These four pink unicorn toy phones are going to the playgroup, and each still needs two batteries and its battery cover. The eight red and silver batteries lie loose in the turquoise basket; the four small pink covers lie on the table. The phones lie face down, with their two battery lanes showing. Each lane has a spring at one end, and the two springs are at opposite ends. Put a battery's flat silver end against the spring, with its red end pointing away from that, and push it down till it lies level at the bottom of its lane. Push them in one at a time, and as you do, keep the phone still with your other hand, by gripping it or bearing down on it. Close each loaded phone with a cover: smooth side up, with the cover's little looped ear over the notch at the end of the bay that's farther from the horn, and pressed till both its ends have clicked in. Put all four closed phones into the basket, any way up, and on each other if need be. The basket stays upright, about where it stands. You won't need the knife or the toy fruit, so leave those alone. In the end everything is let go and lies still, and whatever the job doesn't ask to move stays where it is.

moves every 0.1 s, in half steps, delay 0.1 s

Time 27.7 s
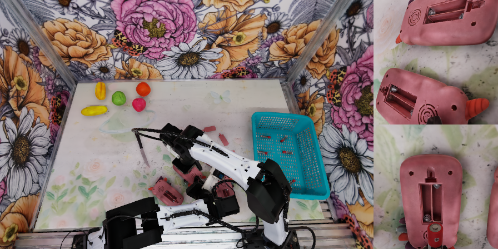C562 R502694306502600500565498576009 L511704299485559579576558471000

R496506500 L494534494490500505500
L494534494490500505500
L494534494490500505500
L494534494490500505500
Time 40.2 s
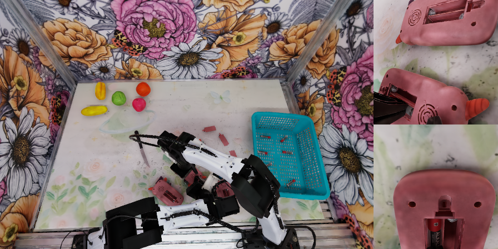C562 R501706305505600497565499576003 L511704299485559580576559471000

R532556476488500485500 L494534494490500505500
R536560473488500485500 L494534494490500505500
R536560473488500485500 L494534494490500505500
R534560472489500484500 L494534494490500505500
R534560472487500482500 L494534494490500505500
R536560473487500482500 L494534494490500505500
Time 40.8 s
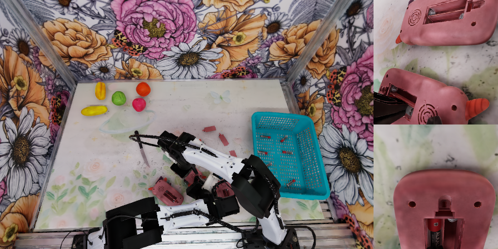C562 R501706305505600497565499576003 L511704299485559580576559471000

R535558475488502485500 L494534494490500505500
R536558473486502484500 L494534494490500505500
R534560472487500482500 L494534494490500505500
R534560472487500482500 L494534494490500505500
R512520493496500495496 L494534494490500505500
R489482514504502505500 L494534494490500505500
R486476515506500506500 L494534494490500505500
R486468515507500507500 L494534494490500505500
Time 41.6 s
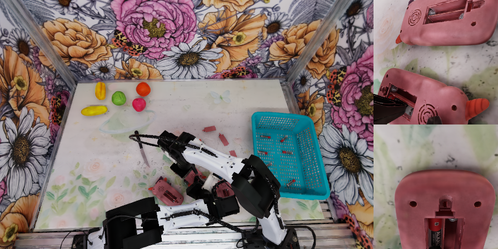C562 R499704306503600498565499576000 L511704299485559580576559471000

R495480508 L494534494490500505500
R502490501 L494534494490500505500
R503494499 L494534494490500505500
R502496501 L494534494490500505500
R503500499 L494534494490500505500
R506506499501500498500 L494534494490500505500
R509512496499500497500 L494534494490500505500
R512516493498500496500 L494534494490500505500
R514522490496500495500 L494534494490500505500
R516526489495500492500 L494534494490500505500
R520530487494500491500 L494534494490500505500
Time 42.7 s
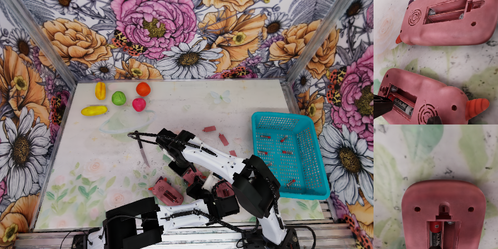C562 R498704307502600499565499576000 L511704299485559580576559471000

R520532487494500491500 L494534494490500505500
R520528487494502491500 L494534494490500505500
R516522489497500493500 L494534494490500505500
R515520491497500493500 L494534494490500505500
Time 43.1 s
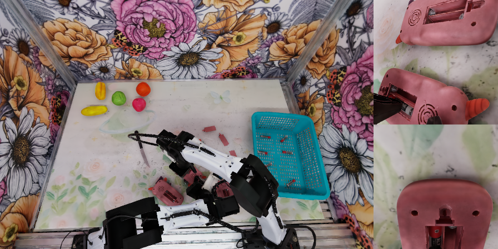C562 R499706306504600497565499576000 L511704299485559580576559471000

R515520491497500493500 L494534494490500505500
R515520491496500495500 L494534494490500505500
R515520491496500495500 L494534494490500505500
R514520490496500495500 L494534494490500505500
R514518490496500495500 L494534494490500505500
R514518490496500495500 L494534494490500505500
R508500495499500497500 L494534494490500505500
R500482500501500498500 L494534494490500505500
R498460499 L494534494490500505500
R497438501 L494534494490500505500
R495396504502500504500 L494534494490500505500
R498366503506500506500 L494534494490500505500
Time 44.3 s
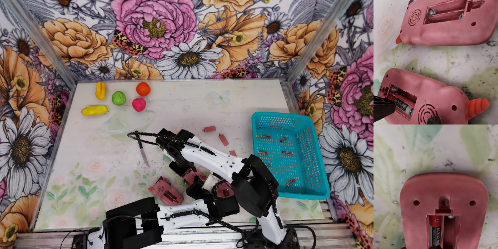C562 R499702306505600497565499576000 L511704299485559580576559471000

R521354501506498506500 L494534494490500505500
R544350497506496506500 L494534494490500505500
R571372496502490504500 L494534494490500505500
R587398501502488501500 L494534494490500505500
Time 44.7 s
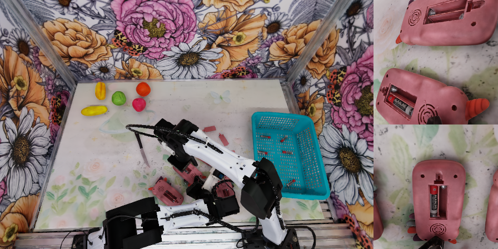C562 R500687307503600498564499577000 L511704299485559580576559471000

R596430502500484500500 L494534494490500505500
R599454501499480497500 L494534494490500505500
R601470498498478496500 L494534494490500505500
R596472502499478497500 L494534494490500505500
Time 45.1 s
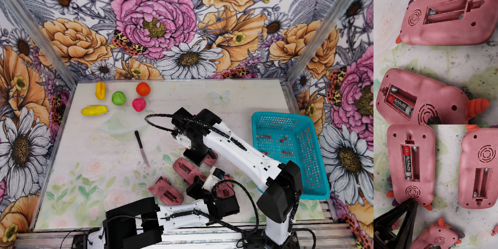C562 R516679309505600496560501580000 L511704299485559580576559471000

R595472504501478498500 L494534494490500505500
R594472505503476499500 L494534494490500505500
R594474505503476499500 L494534494490500505500
R594476505503476499500 L494534494490500505500
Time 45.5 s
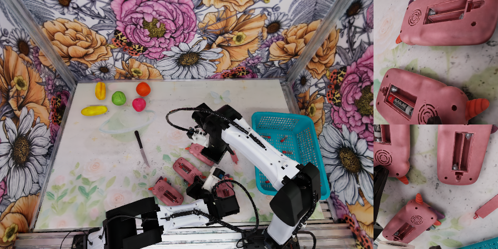C562 R529678310506600493555502583000 L511704299485559580576559471000

R592478504504476498500 L494534494490500505500
R592478502504474498500 L494534494490500505500
R592478497503474499500 L494534494490500505500
R593478495503474499500 L494534494490500505500
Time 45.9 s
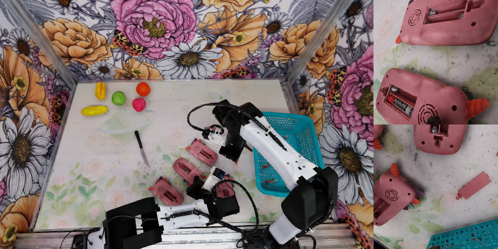C562 R544678311508599492549504587000 L511704299485559580576559471000

R594480491503474499500 L494534494490500505500
R591482487503474499500 L494534494490500505500
R590482482501474498500 L494534494490500505500
R591482477500474500500 L494534494490500505500
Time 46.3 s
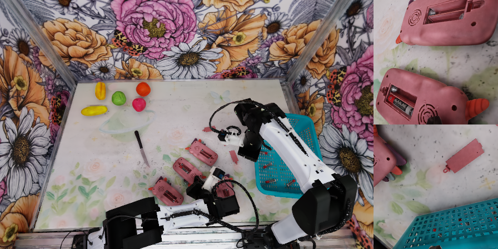C562 R559678311509599490542505591000 L511704299485559580576559471000

R589482472500474500500 L494534494490500505500
R587484468500472500500 L494534494490500505500
R585484464500472500500 L494534494490500505500
R585486464498472499500 L494534494490500505500
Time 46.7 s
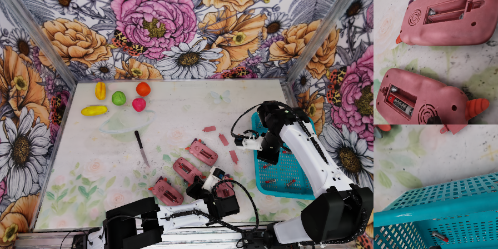C562 R573677307508599489535508593000 L511704299485559580576559471000

R586486465497474501500 L494534494490500505500
R586488465497472501500 L494534494490500505500
R586490462496472500500 L494534494490500505500
R584490461496470500500 L494534494490500505500
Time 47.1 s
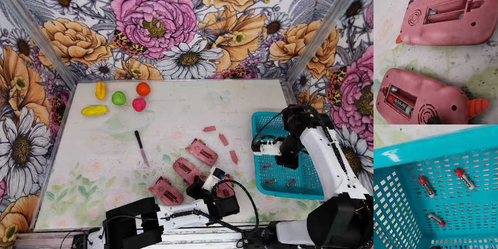C562 R589677302507599486527511596000 L511704299485559580576559471000

R581498462496470500500 L494534494490500505500
R581506462496470500500 L494534494490500505500
R570526464494468498500 L494534494490500505500
R563540472493466500500 L494534494490500505500
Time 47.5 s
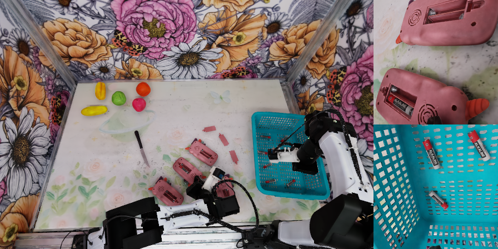C562 R601679298507598484520514597000 L511704299485559580576559471000

R543552480494468501500 L494534494490500505500
R530554491496472500500 L494534494490500505500
R519552496496476500500 L494534494490500505500
R514534500497484498500 L494534494490500505500
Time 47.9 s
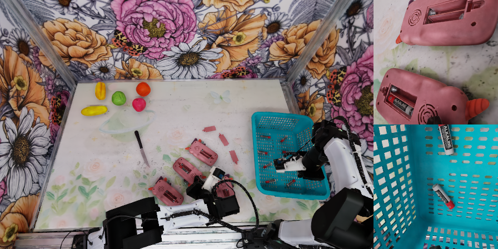C562 R607688294507598482508518598000 L511704299485559580576559471000

R512526500498488499500 L494534494490500505500
R509522496498490499500 L494534494490500505500
R505524492496492500500 L494534494490500505500
R504522490496492500500 L494534494490500505500
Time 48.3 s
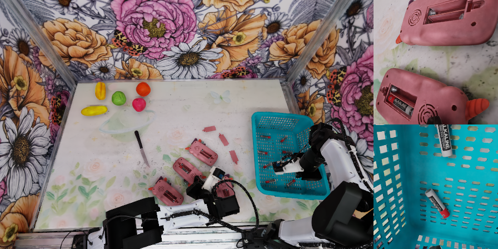C562 R608694295507598482502518598000 L511704299485559580576559471000

R503518492496494500500 L494534494490500505500
R504514490496494500500 L494534494490500505500
R504514490496494500500 L494534494490500505500
R502516489494494498500 L494534494490500505500
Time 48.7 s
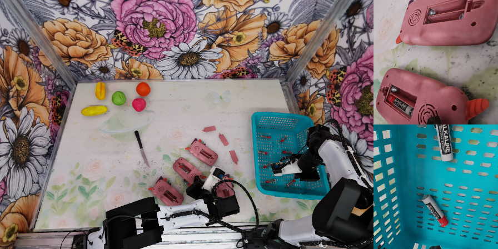C562 R608696296507598482500518598000 L511704299485559580576559471000

R502514489494496498500 L494534494490500505500
R502508489494496498500 L494534494490500505500
R502502489 L494534494490500505500
R503498488 L494534494490500505500
